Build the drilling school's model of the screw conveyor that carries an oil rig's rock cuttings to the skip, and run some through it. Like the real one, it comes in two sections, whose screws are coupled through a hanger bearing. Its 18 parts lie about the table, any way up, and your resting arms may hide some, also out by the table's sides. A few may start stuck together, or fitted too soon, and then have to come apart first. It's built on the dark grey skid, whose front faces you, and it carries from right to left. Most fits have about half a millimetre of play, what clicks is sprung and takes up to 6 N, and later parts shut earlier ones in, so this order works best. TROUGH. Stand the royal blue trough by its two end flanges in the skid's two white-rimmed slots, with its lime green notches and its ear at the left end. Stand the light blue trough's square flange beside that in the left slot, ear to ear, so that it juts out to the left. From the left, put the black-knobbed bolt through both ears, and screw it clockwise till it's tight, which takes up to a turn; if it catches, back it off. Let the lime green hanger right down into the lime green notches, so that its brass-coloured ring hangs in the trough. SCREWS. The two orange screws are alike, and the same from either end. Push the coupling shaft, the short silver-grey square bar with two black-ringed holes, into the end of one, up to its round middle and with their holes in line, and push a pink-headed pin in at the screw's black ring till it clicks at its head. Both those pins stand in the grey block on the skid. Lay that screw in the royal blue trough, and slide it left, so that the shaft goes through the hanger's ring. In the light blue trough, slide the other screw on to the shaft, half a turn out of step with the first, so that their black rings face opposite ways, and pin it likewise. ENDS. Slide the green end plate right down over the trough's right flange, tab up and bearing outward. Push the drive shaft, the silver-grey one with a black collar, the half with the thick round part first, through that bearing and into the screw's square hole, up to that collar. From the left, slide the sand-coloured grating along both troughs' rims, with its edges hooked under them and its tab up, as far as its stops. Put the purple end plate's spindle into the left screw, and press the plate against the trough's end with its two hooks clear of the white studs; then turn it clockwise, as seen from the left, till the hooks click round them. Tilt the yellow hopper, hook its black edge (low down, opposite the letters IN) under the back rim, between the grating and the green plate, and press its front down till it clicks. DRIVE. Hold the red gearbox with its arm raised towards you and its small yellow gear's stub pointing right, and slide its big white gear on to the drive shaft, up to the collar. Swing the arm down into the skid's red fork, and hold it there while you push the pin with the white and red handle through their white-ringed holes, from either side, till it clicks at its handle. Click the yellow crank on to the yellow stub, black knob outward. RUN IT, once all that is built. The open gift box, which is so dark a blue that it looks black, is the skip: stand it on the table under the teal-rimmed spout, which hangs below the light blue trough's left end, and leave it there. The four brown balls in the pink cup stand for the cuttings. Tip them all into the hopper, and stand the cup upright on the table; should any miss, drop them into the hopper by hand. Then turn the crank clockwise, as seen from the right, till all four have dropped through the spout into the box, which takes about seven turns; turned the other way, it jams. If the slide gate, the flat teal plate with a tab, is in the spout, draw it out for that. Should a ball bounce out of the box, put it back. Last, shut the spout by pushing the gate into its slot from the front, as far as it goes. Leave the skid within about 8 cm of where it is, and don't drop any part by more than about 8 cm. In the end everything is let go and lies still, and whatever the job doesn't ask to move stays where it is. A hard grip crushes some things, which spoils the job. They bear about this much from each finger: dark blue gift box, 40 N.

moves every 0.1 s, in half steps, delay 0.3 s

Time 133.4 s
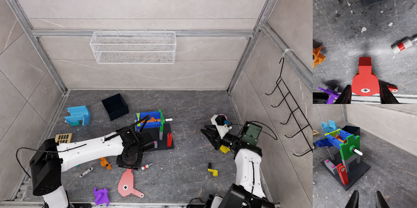C550 R553667353430527567569499572024 L471699323488599504598513487040

R490500486502496505500
R492500487502496505500
R493500489
R496500494
